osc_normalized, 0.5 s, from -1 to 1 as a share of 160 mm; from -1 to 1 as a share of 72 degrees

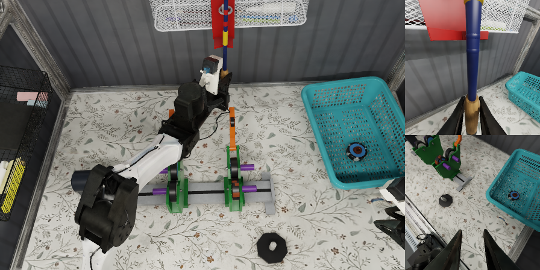R 200 -338 229, 49 45 -74, 67 -74 0, 36. L 595 -12 245, 87 -48 -7, -48 -88 1, 22. Camera -16 -7 924, 53 7 -85, 2 -100 -7

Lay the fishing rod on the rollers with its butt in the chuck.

[0.000, 0.000, 0.000, 0.000, 0.000, 0.000, 0.20, -0.021, 0.000, 0.055, -0.001, -0.002, -0.002, 1.00]
